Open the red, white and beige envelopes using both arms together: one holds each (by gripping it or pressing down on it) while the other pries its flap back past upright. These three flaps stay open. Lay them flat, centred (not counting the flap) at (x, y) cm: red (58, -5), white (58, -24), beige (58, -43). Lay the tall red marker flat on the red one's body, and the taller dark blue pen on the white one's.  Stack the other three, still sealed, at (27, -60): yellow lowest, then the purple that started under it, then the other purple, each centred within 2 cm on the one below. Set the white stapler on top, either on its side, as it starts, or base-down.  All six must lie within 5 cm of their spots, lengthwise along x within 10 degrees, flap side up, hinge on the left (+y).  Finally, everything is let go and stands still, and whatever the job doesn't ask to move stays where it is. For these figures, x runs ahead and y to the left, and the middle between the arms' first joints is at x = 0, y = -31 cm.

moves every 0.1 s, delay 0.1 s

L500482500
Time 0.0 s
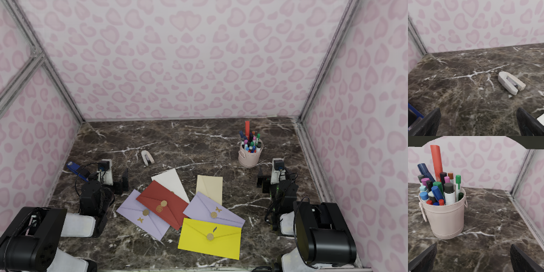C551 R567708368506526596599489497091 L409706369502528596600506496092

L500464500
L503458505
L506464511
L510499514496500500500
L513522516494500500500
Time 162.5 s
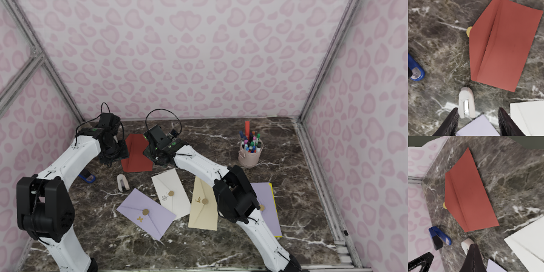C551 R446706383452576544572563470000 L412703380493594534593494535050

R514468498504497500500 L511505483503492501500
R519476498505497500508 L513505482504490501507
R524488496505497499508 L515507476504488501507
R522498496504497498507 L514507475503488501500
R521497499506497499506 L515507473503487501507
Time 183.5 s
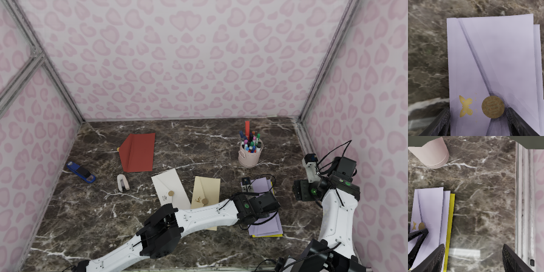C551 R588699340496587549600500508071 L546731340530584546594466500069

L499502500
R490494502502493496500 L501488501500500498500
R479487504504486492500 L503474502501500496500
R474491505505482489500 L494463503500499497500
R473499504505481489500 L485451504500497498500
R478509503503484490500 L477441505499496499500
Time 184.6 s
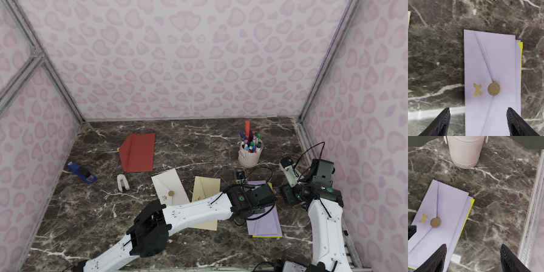C551 R575700342494584553592484537066 L538718339527586543595469503069

R484505507505487491495 L464456510501494501500
R480507508506484489495 L456456512501493501500
R481506509506485490495 L460455513502493500500
R481507509507485489495 L460459516503492498500
R481506510508484489495 L459469515503492498500
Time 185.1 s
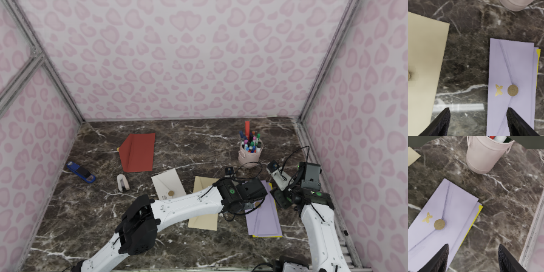C551 R568703343492583555582474551060 L526714340519589542597476508069

R482505510507485490495 L463475512503493499500
R481505511507485489495 L464475515503492497505
R479505512508483488495 L464473517504492496505
R481506510507485490495 L468470515504493496500
R481506510507485489495 L468468517505493496500
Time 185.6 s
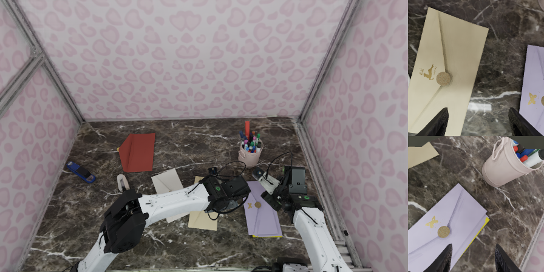C551 R560707345489580558566462565052 L510718341510591539597483515073

R479505511508484489495 L467469517505493496500
R481505510507486490495 L469472514504493497500
R480505509507485490495 L465472515504493498500
R479505510507483489495 L463473516504493498500
R480504509506485490495 L467474513504494498500
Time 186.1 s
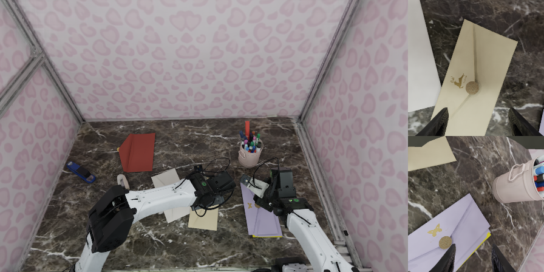C551 R552709347486578561547451573043 L497718344505592539597486522073

R479505509506484489495 L465473514504494499500
R477505510507483489495 L463474515504494499500
R480505509507486490495 L467475512504495499500
R479506509507485490495 L464475513504495500500
R477505509508483489495 L462476514504495500500
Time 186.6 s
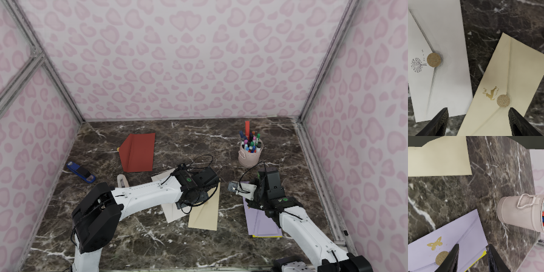C551 R543712349482577562525443578035 L483719346498593537595490530073

R479504509507485491495 L467476512504496500500
R478505508507484490495 L463477513504496501500
R476505509507483489495 L462477513504496501500
R478505508506485490495 L466478511504497501500
R478504508506485491495 L466485512504496501500
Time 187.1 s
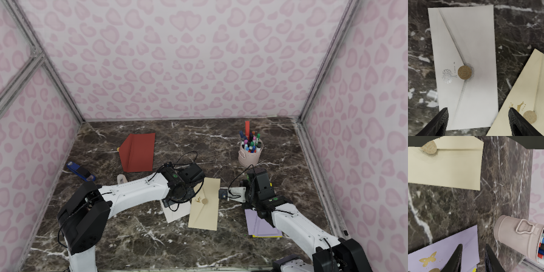C551 R536714351478575562504437578028 L471720348493594535593494535073

R479501510508486491495 L467492512504496501500
R477500511508485491495 L466497511504496502500
R483498510507489494495 L476490512505498501500
R481496511507488494495 L489481512507499499500
R478495513508487493495 L498475512508500498500
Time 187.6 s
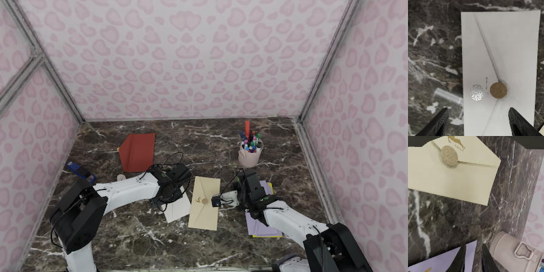C551 R529718351475576560482435574019 L457726348487594531591500541073

R474497512508485492495 L498474511507500498500
R481496511507489495495 L497475509506500499500
R484495511507491496495 L496476509506500499500
R485494511506492496495 L496478508506499499500
R483496510505492496495 L496485507504499500500
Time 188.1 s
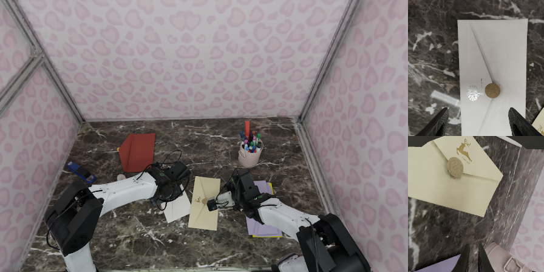C551 R523719353472575560467434568010 L458722350490593535592495540073

R484496510505492496495 L497493504
R485497509505492496495 L498498502
R485497509505492496500
R485497508505493497500
R488496508504495498500
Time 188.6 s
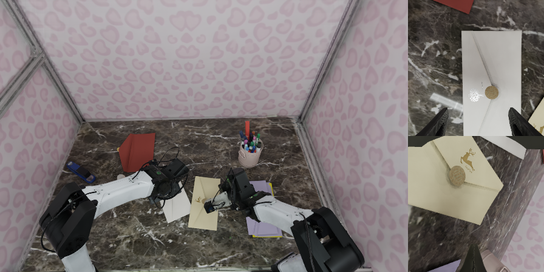C551 R519720354471575559457435562000 L457719351489592537591495540073

R491495508504497499500
R492494508503498500500
R493495507503499500500
R493495507503499500500
R493496506
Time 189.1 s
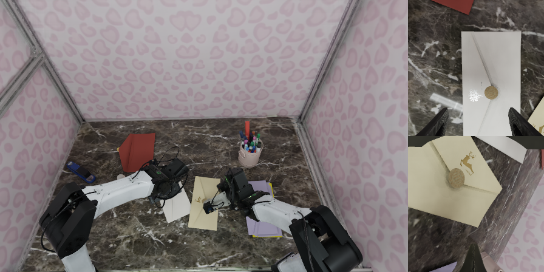C551 R518719354470575559455434560000 L457719351489592537591495540073

R494496505
R497497504
R499498502
hold
hold
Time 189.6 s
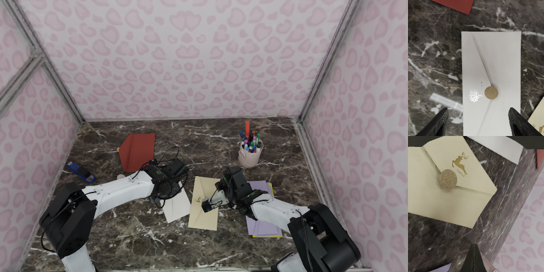C551 R517718356469573561455433558000 L457719351489592537591495540073

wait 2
L500514502
L500524504
L499531505
L498532501
L498527499
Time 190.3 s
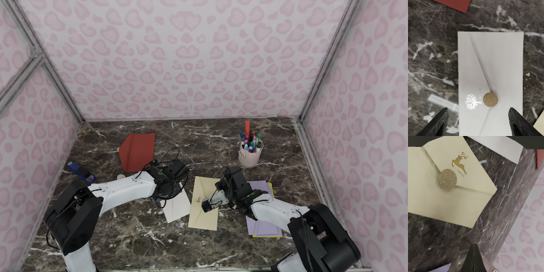C551 R517718356470573561455433558000 L457723353489592538591494541073

L500521499
L500518498
L499517497
L498518496
L497517496
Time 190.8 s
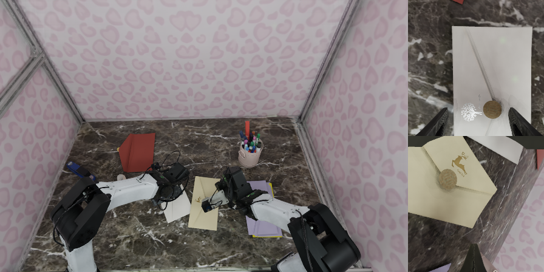C551 R517718356470573561455433558000 L457729354489592538591494541073

L496516494
L495516492
L495514492
L496512493
L497510494
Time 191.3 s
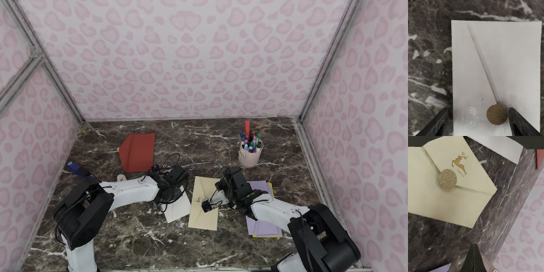C551 R517718356470573561455433558000 L457732353489592538591494541073

L497509494
L496510493
L497508494
L498506495
L498506495
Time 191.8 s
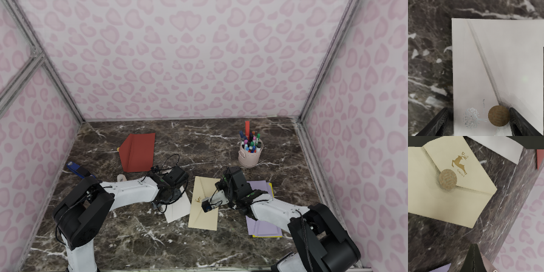C551 R517718356470573561455433558000 L456733353489592538591494540073

L498506495
L498506495
L498506495
L498506495
L498506495
L498506495
L498506495
L498506495
L499504496
L499503497
L499503497498501501495
L499503497498501501495
L499503497498500501495
L500503498498500500495
L500502498498500500495
L501502498498500499495
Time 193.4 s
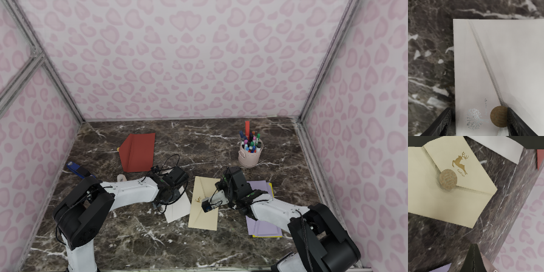C551 R517718356470573561454433558000 L456733353488592538592495540065

L502502499499500499495
L502502499499500499495
L503502499499500499495
L503501500499500498495
L503501500500500498495
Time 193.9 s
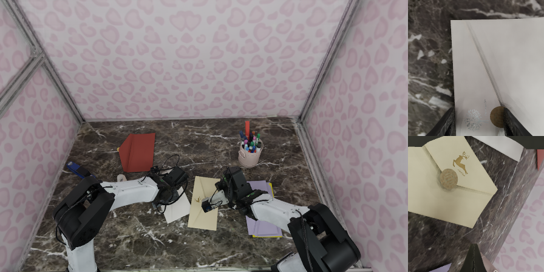C551 R517718356470573561454433558000 L455733353487592538592497540057

L503501500500500499495
L503501500500500499495
L503501500500500498495
L504492501500500498508
L504484501
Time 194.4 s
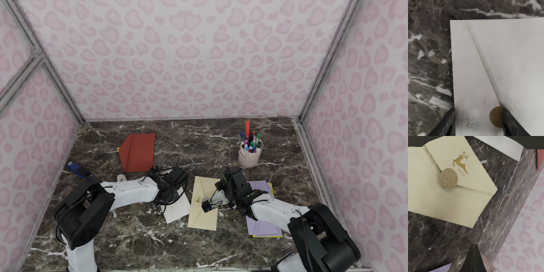C551 R517718356470573561454433558000 L455733353487592538592497540055

L504475502
L503467503
L501470503
L499473504503499500500
L498476504504499500500
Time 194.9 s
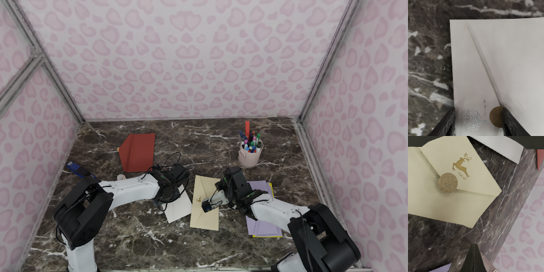C551 R517718356470573561454433558000 L457731352489594534592496539055

L498476505505499500500
L499476507506499500500
L499476507506499500500
L499478507506499500500
L499484506505499500500
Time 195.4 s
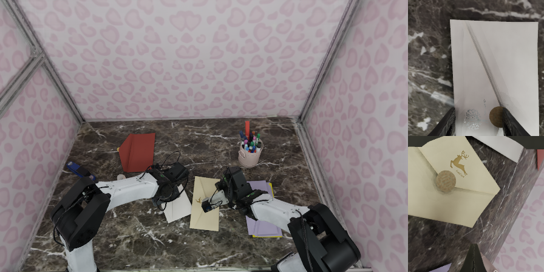C551 R517718356470573561454433558000 L457728352489594534592496539055

L498493504503499501500
L498499501
hold
hold
L501502500
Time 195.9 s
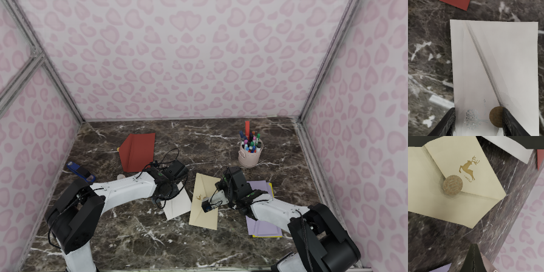C551 R517718356470573561454433558000 L456725353488592537592495540055

L501502500
L501502500
L501502500
L501502500
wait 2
L500496514500504499500
L499491528500507498500
L500489533500508498500
L499496538499510498500
L500505537497513499500
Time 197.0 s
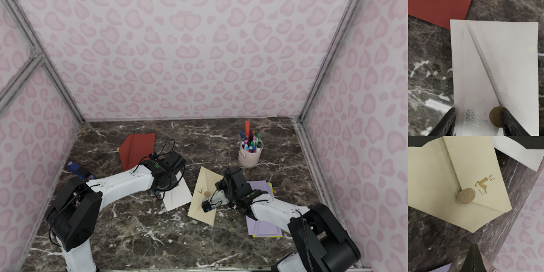C551 R517718356470573561454433558000 L456720362492591540592492538055

L501510537496514499500
L501510540497514499500
L503507542498515498500
L504506541499515497500
L503507542499515497500
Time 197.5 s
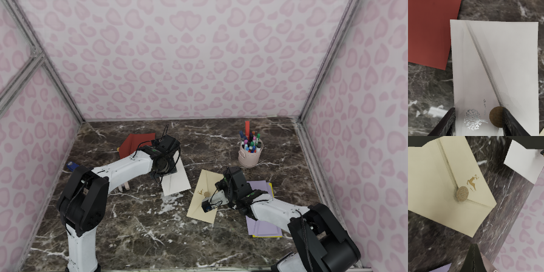C551 R517718356470573561454433558000 L455721378497592540596491528055

L503508542499515497500
L503508541499514497500
R489502510500499500500 L503510540498514497500
R479503520 L502512539497515498500
R472503528500498500500 L502513537497514498500
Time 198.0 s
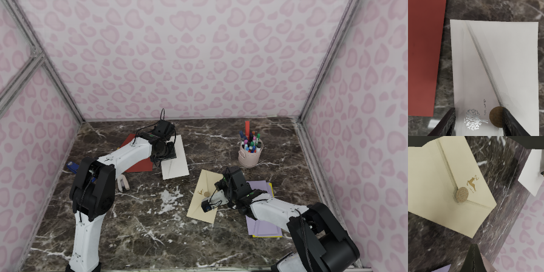C551 R515719357469574560454434559000 L455721397505591542598487516055

R469501532501498501500 L503521533496515498500
R469499534502498501500 L504529530496515498500
R470499532 L505532527496514498500
R470501531502498501500 L504529514496511498500
R470502530 L503523503496508499500
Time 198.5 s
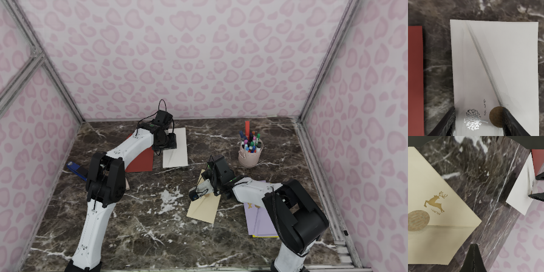C551 R503720369467574558451434557000 L456727413512590541599485504055

R472504529501499500500 L503516497497506499500
R471505529500498500500 L503513499499505499500
R473507528 L503514499499504498500
R475508525499499499500 L503516499499504498500
R484508515 L503516499498504498500
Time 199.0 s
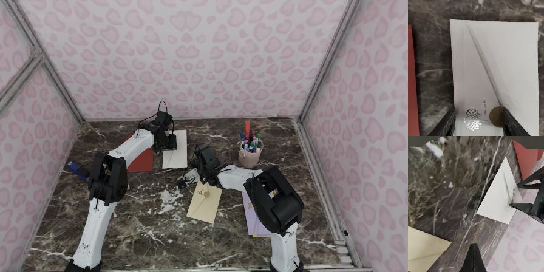C551 R490721382464572559451432554000 L456729413513591539599485501055

R487508511498499498500 L502514500499504499500
R489508511 L502514500499503499500
R488508513 L502515500499503499500
R489509510498499499500 L502515500499503499500
R492509507 L502516500498503499500
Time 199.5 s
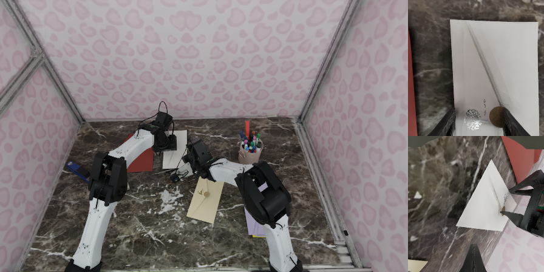C551 R483721388463572559450432553000 L456730413514591539599485501055

R493509506 L502516499498503499500
R493508506 L502516499498503499500
R493508505499499499500 L502515499499503499500
R493508505 L502515499499503499500
R494508504 L501514499498503499500
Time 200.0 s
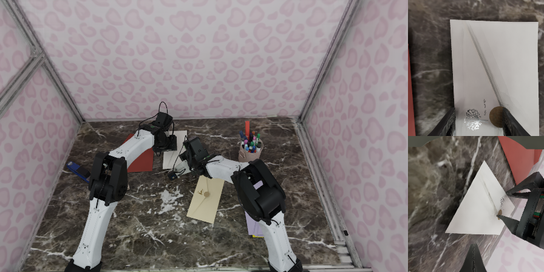C551 R481722391463573558450432553000 L456731414514591539599485500055

R496507503 L500511499
R498507501 L500506500
R500507500 L499505500
R499507501 L499504499
R499507501 L499505499
